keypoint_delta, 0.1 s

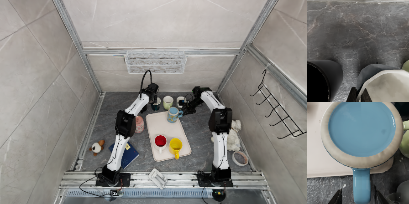R 237 799 563, -59 80 -9, -14 0 99, 42. L -18 784 663, 3 86 51, 100 -3 0, 8. Camera 891, 0 77 64, 100 0 0

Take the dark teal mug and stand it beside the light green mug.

R495501501497499508498498499 L501502498491502498507502498
